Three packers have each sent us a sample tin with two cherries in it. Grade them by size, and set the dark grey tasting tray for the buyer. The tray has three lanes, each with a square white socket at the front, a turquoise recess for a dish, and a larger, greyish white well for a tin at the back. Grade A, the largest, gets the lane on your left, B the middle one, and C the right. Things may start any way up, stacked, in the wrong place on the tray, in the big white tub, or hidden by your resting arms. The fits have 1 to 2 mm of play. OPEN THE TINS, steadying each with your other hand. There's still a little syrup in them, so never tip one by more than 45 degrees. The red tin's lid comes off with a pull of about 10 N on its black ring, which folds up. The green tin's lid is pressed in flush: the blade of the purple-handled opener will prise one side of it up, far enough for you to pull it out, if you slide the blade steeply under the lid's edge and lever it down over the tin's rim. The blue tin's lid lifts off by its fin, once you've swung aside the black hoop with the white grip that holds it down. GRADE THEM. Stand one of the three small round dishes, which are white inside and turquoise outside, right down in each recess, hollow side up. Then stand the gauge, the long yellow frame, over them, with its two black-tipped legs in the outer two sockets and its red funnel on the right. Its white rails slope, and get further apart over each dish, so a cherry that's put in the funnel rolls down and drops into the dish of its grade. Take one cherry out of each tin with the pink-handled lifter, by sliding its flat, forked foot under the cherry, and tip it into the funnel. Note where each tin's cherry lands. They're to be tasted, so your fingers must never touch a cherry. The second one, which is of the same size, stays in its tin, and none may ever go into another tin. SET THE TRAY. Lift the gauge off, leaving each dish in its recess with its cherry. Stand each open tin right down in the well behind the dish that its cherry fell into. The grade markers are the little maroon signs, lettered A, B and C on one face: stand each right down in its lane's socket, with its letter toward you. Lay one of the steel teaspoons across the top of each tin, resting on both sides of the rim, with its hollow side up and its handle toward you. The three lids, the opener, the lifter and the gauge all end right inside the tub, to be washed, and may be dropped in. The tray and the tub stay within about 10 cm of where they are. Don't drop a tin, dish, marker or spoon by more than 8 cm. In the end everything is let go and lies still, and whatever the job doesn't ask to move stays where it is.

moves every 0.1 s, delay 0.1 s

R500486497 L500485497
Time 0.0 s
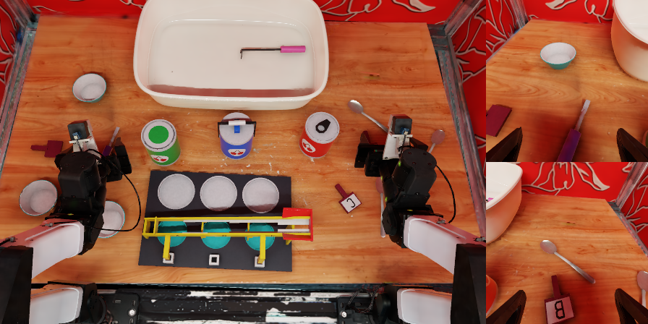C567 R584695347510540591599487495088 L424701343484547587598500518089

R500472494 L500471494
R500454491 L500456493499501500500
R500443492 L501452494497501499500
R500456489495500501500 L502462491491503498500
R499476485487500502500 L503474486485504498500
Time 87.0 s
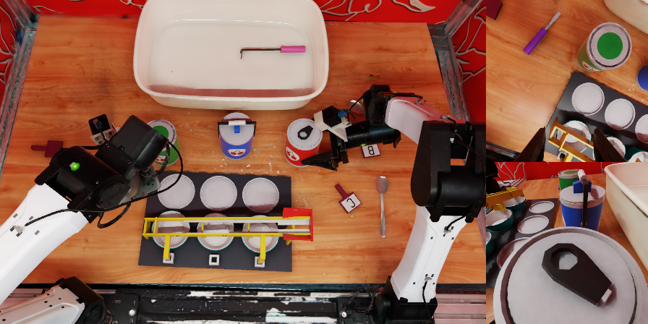C567 R537702342407536494496507600076 L453676313492593536591492540044

R489491510506501507490 L541493519510520499500
R492488508505501507490 L535492517509517499500
R494493505504500507490 L539492518510518499500
R494498504503500507490 L543490520511520499500
R494498503503500507490 L537490518509517499500
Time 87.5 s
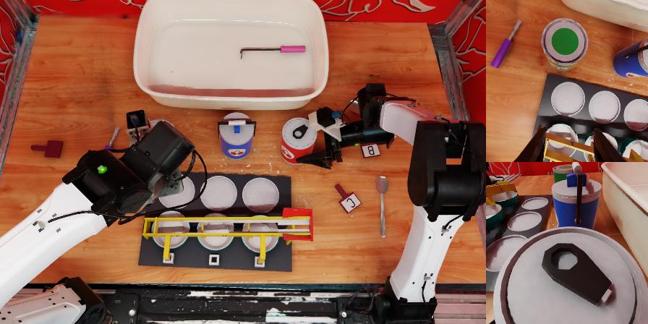C567 R535705345407536497498504600076 L466677317501590544598491517044

R494498503504500506490 L541489519510518498500
R495501502504500505490 L544487520511520498500
R495501502503500504490 L540488517510518498500
R496500502502500503490 L543488518510519498500
R496500502 L547487519511521497500
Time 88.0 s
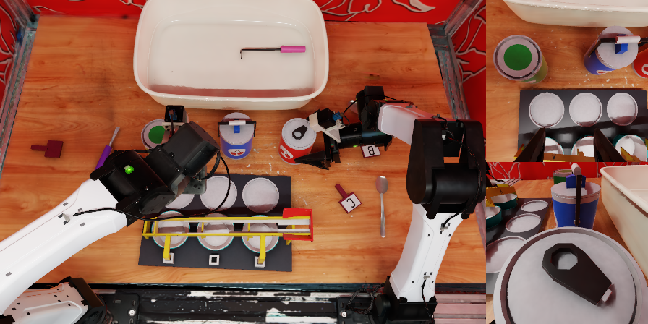C567 R535706345405532497498502600076 L478677321510587549599491495044

R496500501 L542487516510518497500
R496500501 L546487516510520496500
R496500501 L550487516510522496500
R497500501 L544487515509519496500
R497500500 L548487515509521496500
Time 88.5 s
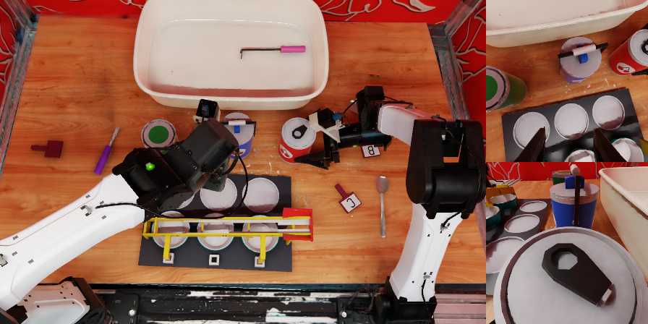C567 R534706346405532498498501600076 L490676325520582553596494473044

R498500499 L552486515510523496500
R498500499 L547486513509520495500
L548486512509520495500
L545485511509520495500
L547485512509520495500
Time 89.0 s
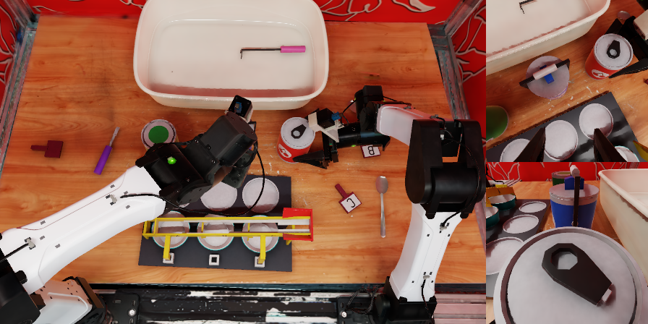C567 R534706346405531498498500600076 L502676328531579553589497454044

L538486509507515495500
L534487507507514495500
L532486506506513495500
L532486507506512495500
L531487506506511495500
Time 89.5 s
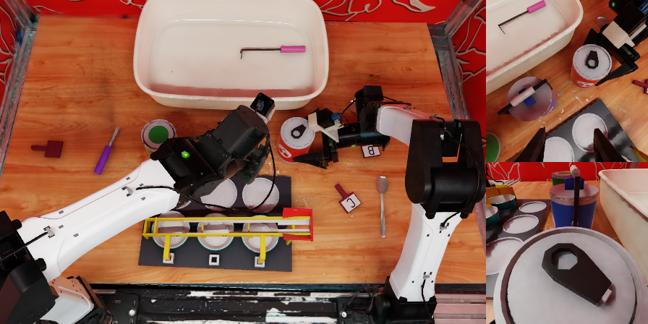C567 R534706346405531498498500600076 L510676331538576552581499441044

L529488505505511495500
L527488504505510495500
L527487505505510495500
L527487505505509495500
L525488504504508495500
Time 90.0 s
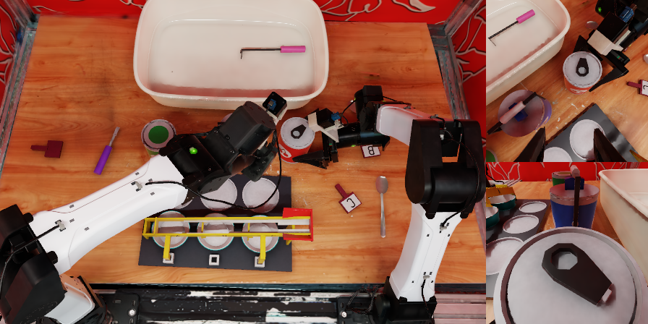C567 R534706346405531498498500600076 L514675332542575551576501435044

L522488503504507495500
L519489502503506495500
L518489502503505495500
L518489502503504495500
L517489502503504495500
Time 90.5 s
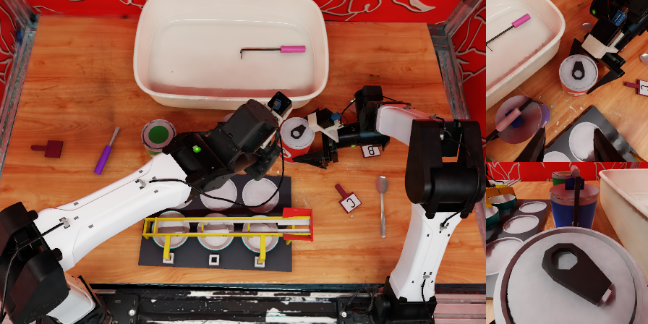C567 R534706346405531498498500600076 L516675332544575550574502433044

L514490502503503495500
L509493501502502497500
L505497501
L502499501
hold
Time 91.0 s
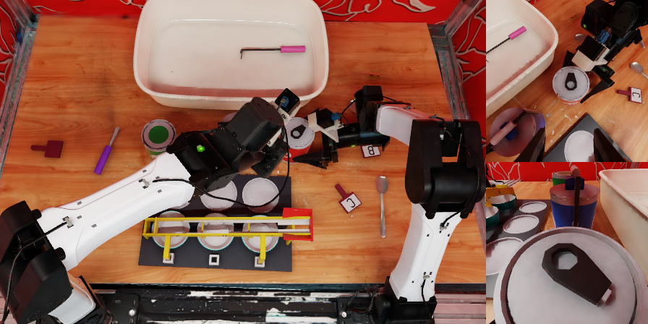C567 R534706346405531498498500600076 L520672333549571551572500430044

hold
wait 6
L508506507
L515511514
L520513517
L515509513
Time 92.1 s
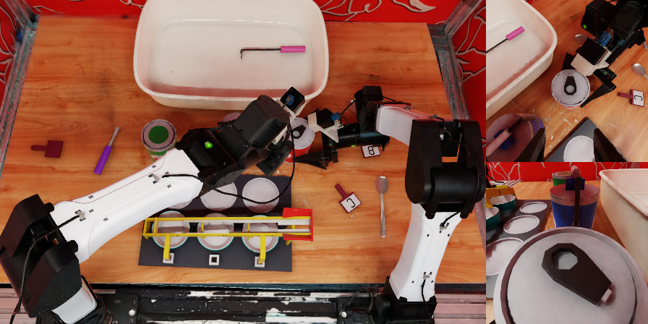C567 R534706346405531498498501600076 L523675335548572550572501430043

L511505510
L509503509
L509504509501500497500
L507506507
L507505506
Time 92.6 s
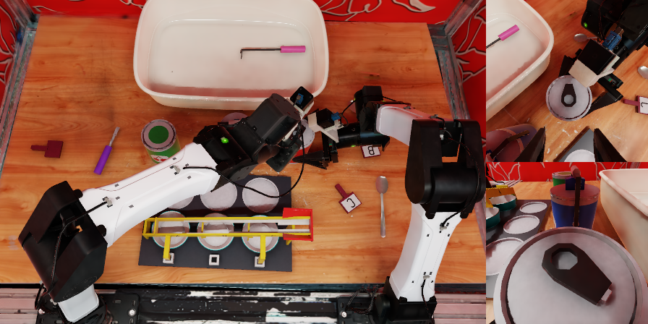C567 R534706346405531498498500600076 L527680338548573550572501430043

L506503506
L506503506
L506503506
L505502506
L503499505
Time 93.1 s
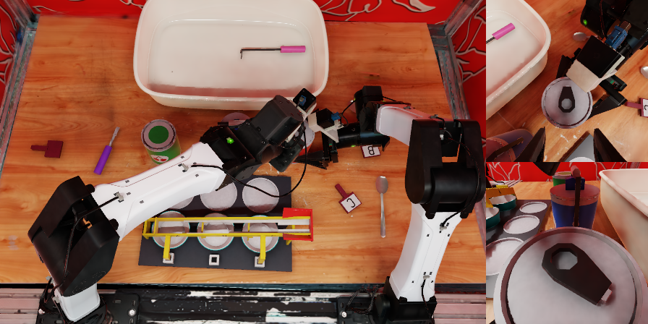C567 R534706346405531498498500600076 L529683339548573549571500430043

L502497504
L502496503
L501496503
L501496503
L501497502
L500498502
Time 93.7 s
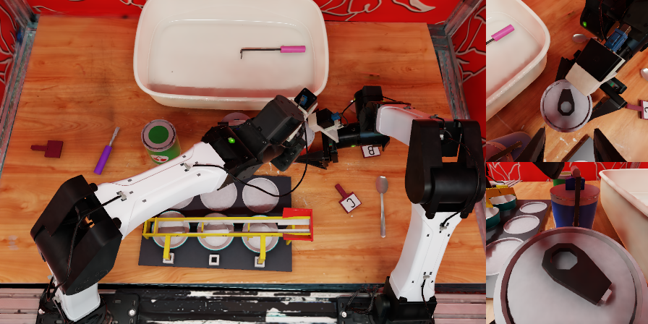C567 R534706346405531498498500600076 L530683340549572550571500430043

hold
hold
hold
L504507506
L508513511
L508513510
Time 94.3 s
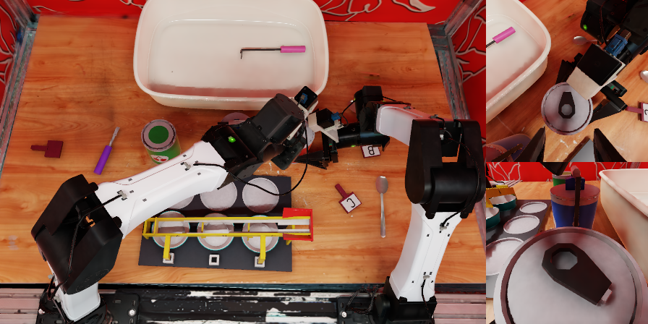C567 R534706346405531498498500600076 L531683341549571550572500430043

L508514510500501501500
L507510508
L509507510
L507507508
L505505505
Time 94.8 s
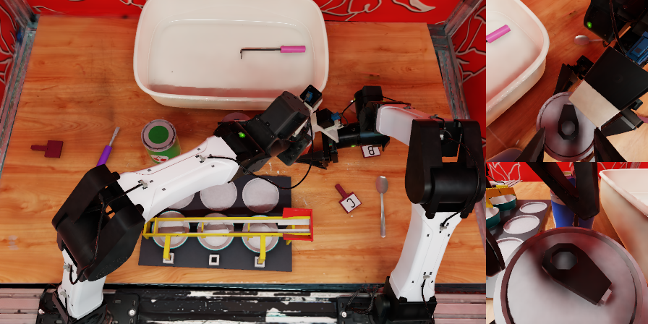C567 R534706346405531498498500600076 L534688345549572550572500430043

L502502502
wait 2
L501503500
L501506500
L500509500
L499512499
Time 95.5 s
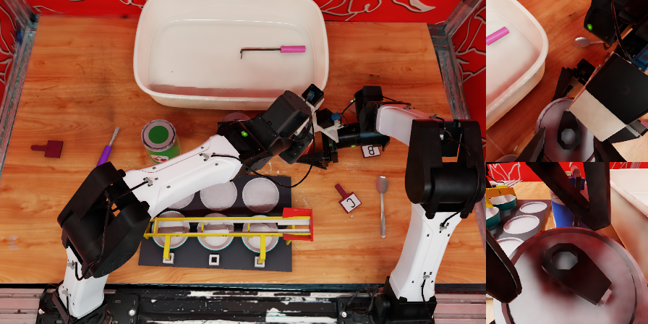C567 R534706346405531498498500600076 L535689346549571550571500430043

L498515498
L497516497
L496516497
L496515496498501503500
L495514496498501503500
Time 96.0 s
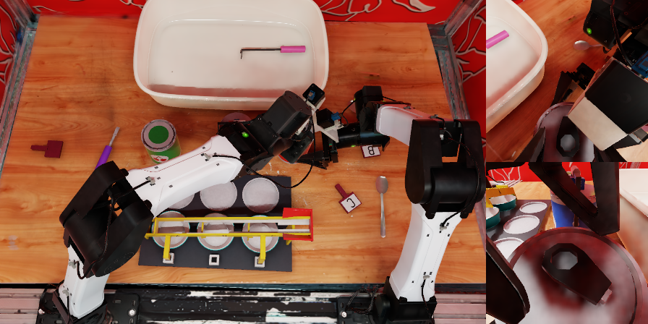C567 R534706346405531498498500600076 L536689347551570551571500430043

L495513496498501502500
L495513496
L496512496
L498507497
L499503499
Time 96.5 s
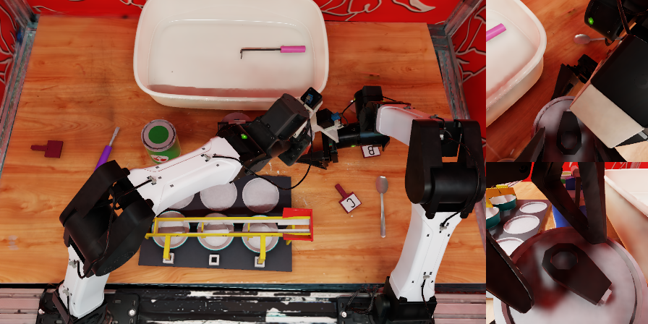C567 R534706346405531498498500600076 L535692346550571550571500429043

L499503498
L499503498
L499503498
L499503498
L499503498
L499503498
L499503498
L499503498
L499503499
L499503499499500501460
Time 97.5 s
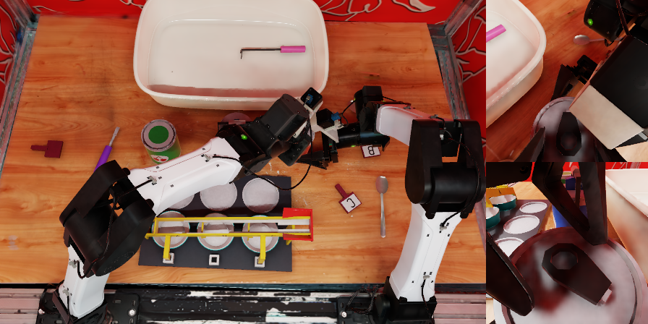C567 R534706346405531498498500600076 L535692346550570550571500429043

L499503499499500501460
L499503498499500501478
L499502498499500501478
L499503499499500501478
L499499499
L500496500
L501492500
L501488501
L503484503
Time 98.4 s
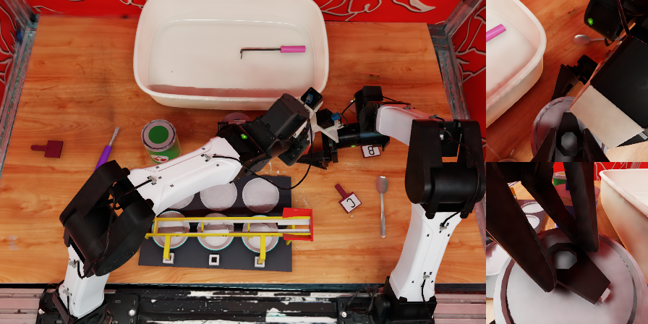C567 R534706346405531498498500600076 L535692346550571550571500429024

L503484503
L503484503
L503485503
L503485504
L504485504
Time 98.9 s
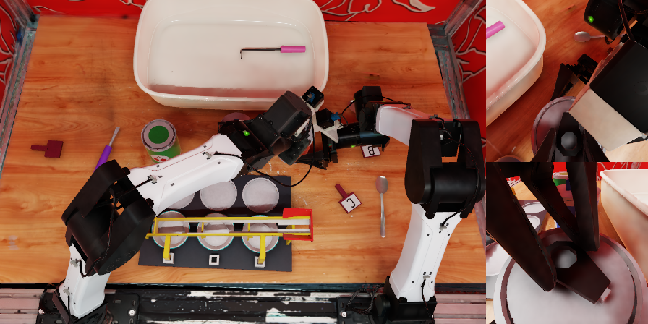C567 R533706346405531498498501600076 L535692346548573548571500429023

L504485503
L504486503502500498490
L504486504503500497490
R502500501 L504486504503500497490
L504486504504500497490
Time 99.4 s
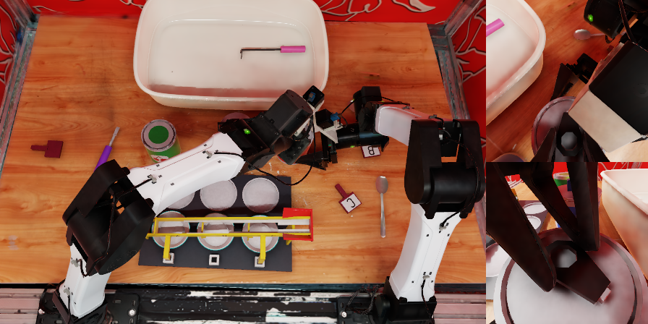C567 R533706345405531497497501600076 L535691346547574547571500429023

L504486505504500497490
L504487504503500497490
L505487504503500497490
L505487504503500496490
L505488504503500496490
L505489504503500496490
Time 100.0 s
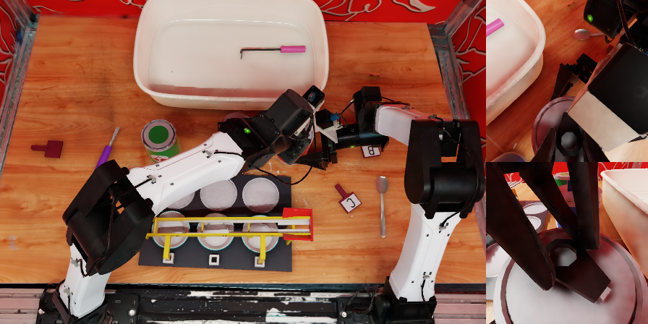C567 R533706345405531497497502600076 L535691346547575547570500429023

L505489504503500496490
L505489504503500496490
L504489504503500497490
L504490503503500497490
L503492502502500498490
hold
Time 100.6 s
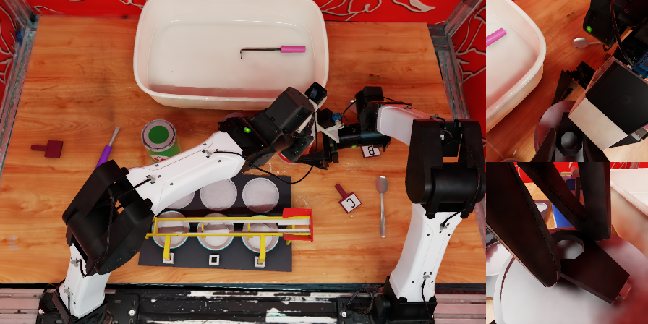C567 R534706346405531498498501600076 L536689347550572549570500429023

L496506497
L496506497
L496506497
L496506497
L496506497
L496506498
L497506498
L497506498
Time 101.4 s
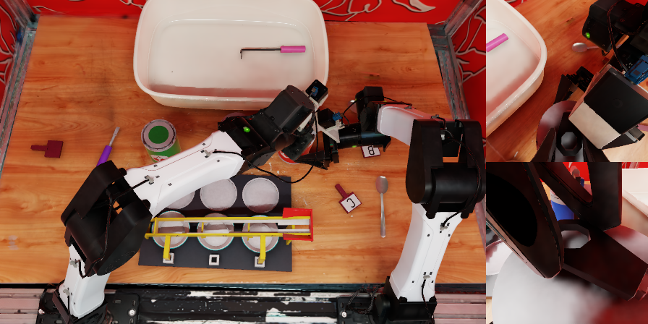C567 R534706346405531498498501600076 L537687347551570550570500429023

L497506498
L491502497
L486498496
L481493496
L477491497
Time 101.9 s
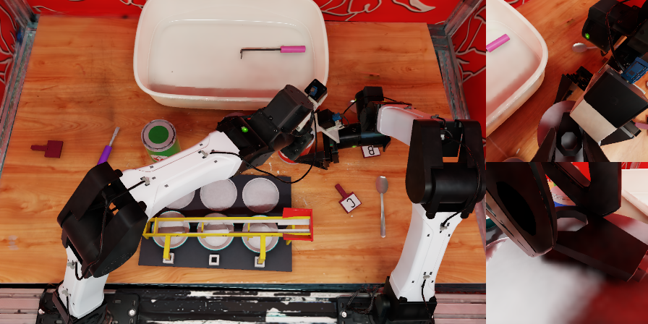C567 R534706346405531498498500600076 L536686347551570550570500429023

L476486497498500502490
L477480497497500503490
L479475496497501503490
L481472496497502503490
L485480499497501502490
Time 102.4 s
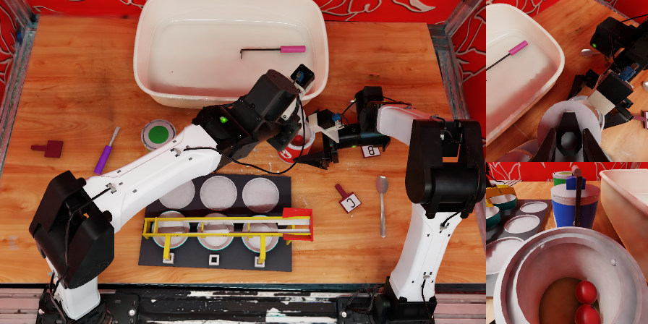C567 R534706346405531498498500600076 L528673347550569552572500430023

L488491501497499503490
L490502504496499503490
L491506507496498504490
L490505512496497503490
L491505515496497503490
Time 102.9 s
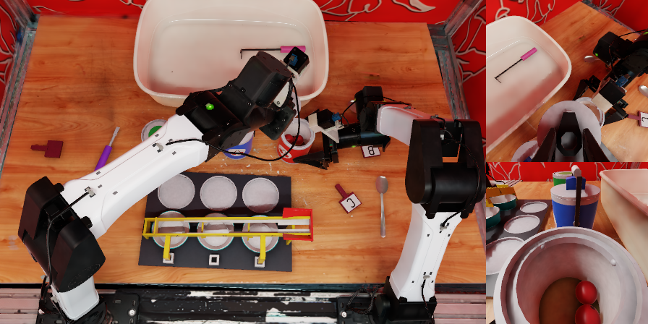C567 R534706346405531498498500600076 L524664349550568553573500432023

L489509519496497503490
L488515522495497504490
L484521527494496505490
L481523531494496505490
L478524534494496505490
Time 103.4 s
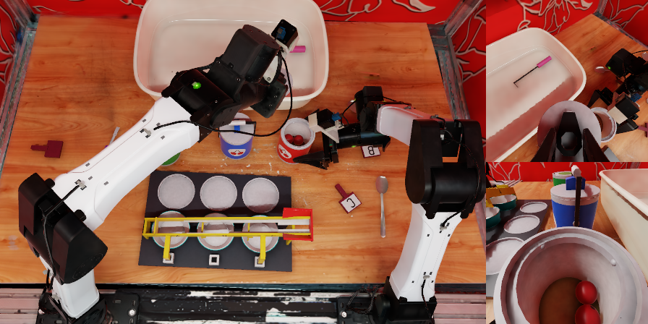C567 R534706346405531498498500600076 L519657356548566558577500436023

L475524536494496505490
L475528535494496505490
L474532534494497504490
L479534527493498504490
L480536526494498504490
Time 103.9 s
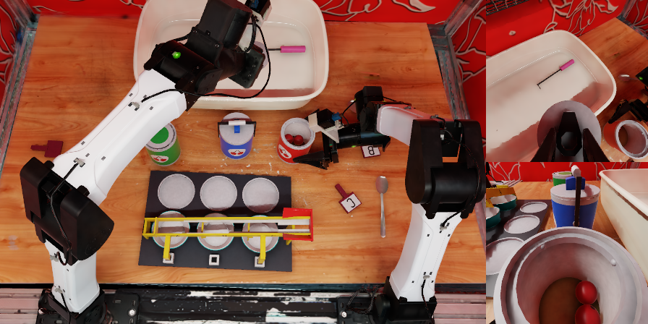C567 R534706346405531498498500600076 L507657372541567562583501444023

L481537525494499503490
L480540525495498502490
L479543527495498502490
L480547527496497502490
L482553525496498502490
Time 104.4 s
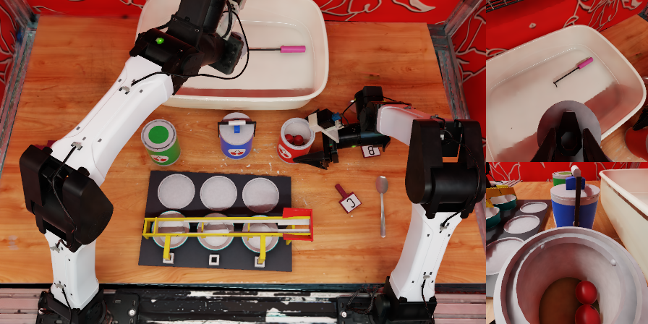C567 R534706346405531498498500600076 L497661382536568564586501450023

L484561521495498502490
L485564519495498502490
L488564516495498501490
L492560513496498501490
L495554510497498500490
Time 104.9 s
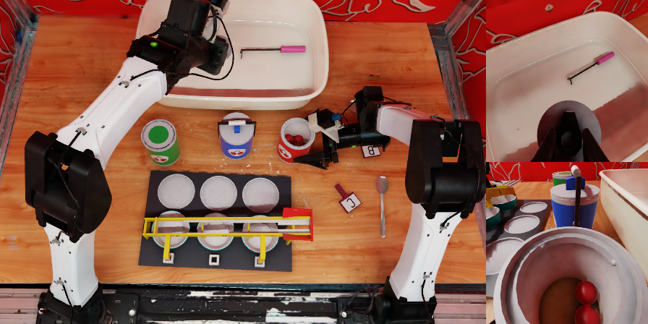C567 R534706346405531498498500600076 L490674388532569565589502454023

L498543508497499500490
L498541506497499500490
L498540506496499501490
L497543504495498501490
L497544502495498501490
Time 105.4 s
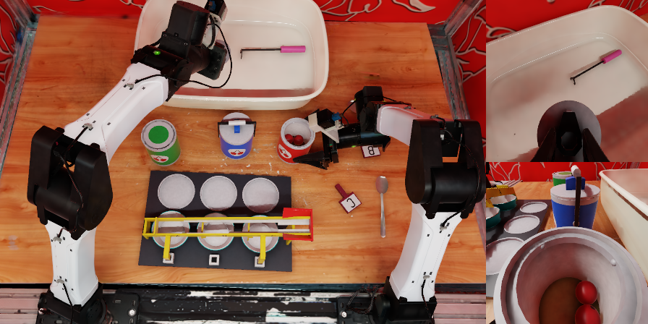C567 R534706346405531498498500600076 L490680391532568566589502455023

L496545501494498501490
L496544501494498501490
L496542502495498501490
L496541501495498502490
L495540501494498502490
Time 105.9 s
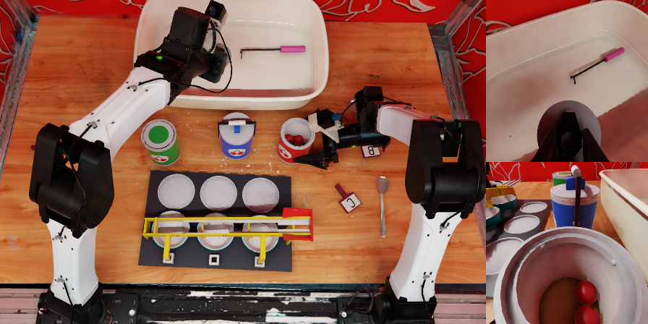C567 R534706346405531498498500600076 L490683391532568566590501456023

L496537500494498502490
L496536500494498502490
L496535500494498502490
L496535499494499502490
L496532498494499501490
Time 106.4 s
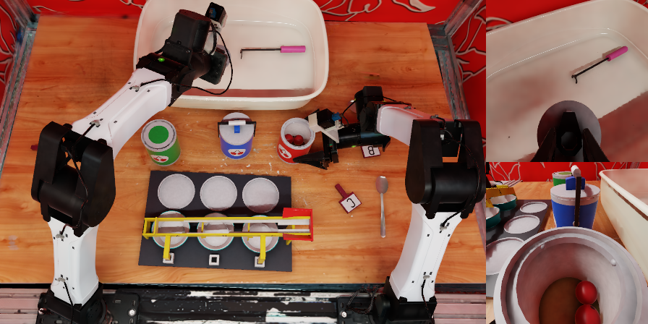C567 R534706346405531498498500600076 L490686391531568566590501457023

L496520498496499501490
L499505500
L501496501
L502495501
L501496501
